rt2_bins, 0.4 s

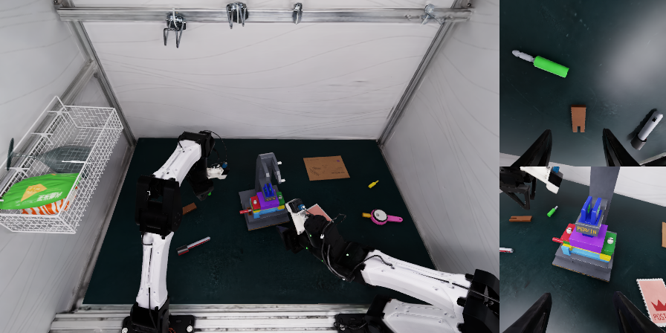R 260 -74 138, 72 44 -53, 52 -86 -1, 65. L 424 229 77, -6 10 -99, -86 -51 -1, 57. Camera -121 56 877, 64 -1 -77, -1 -100 1

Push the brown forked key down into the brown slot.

0 128 128 128 128 128 128 79 127 132 120 135 130 127 103
